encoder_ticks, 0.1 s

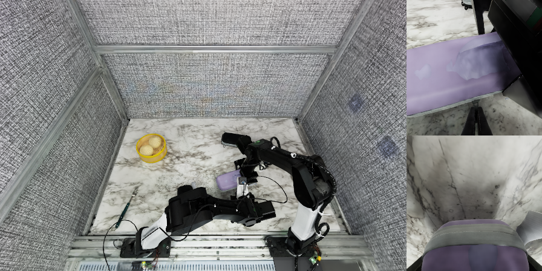R joints 26 108 75 -55 -10 98, 296 -126 48, -6 16 -98, -95 -31 0, 83. L joints -78 126 85 -35 -53 -74, 220 -99 49, 81 3 -59, 4 -100 1, 3. Camera -123 68 887, 64 0 -77, 0 -100 0
2343,3279,2898,1422,1933,3164,83,1160,3481,3016,1646,1448,1210,3

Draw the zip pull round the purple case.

2340,3295,2928,1392,1932,3098,73,1154,3427,2942,1672,1448,1216,0
